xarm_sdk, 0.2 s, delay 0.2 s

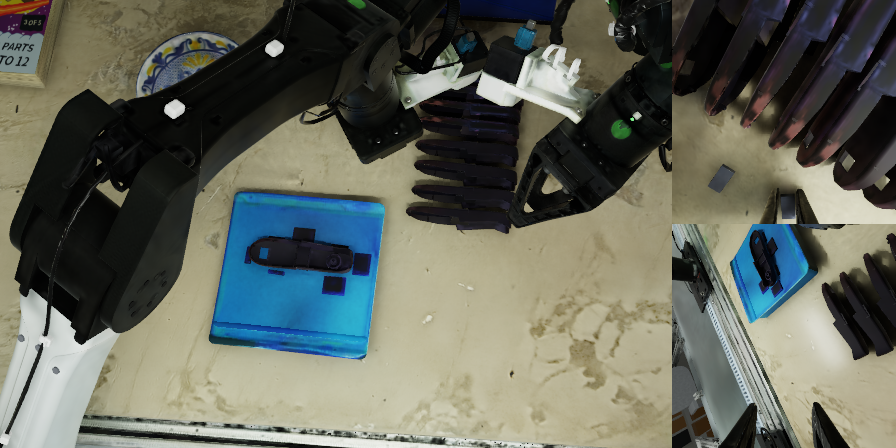R 254 -130 139, -34 56 -75, 59 -50 -64, 39. L 375 -5 14, 7 -14 -99, -91 -42 0, 9. Camera 3 2 860, 31 4 -95, 1 -100 -4
right.set_servo_cartesian([254.2, -129.9, 138.5, -139.9, -9.4, 42.1])
right.set_gripper_position(359)
left.set_servo_cartesian([374.6, -5.4, 14.1, -179.8, -9.1, -64.9])
left.set_gripper_position(84)

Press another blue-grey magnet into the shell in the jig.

right.set_servo_cartesian([255.2, -130.1, 137.3, -140.1, -9.3, 42.1])
right.set_gripper_position(348)
left.set_servo_cartesian([375.8, -5.7, 40.8, -179.4, -9.7, -65.0])
left.set_gripper_position(0)
